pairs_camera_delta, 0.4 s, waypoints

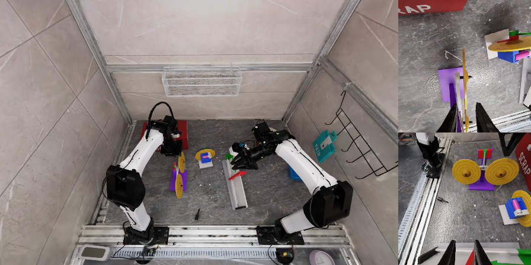R 158 147 734, -76 51 40, -9 -69 72, 24. L -112 114 845, 24 54 81, 97 -10 -22, 23. Camera 901, 0 -64 -77

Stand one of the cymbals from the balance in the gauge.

R: position x=+0 y=+0 z=-1 rotation rx=-0.5 ry=-0.3 rz=-0.3 grip=+1 | L: position x=-11 y=+12 z=-50 rotation rx=+0.4 ry=+0.3 rz=-0.1 grip=+1
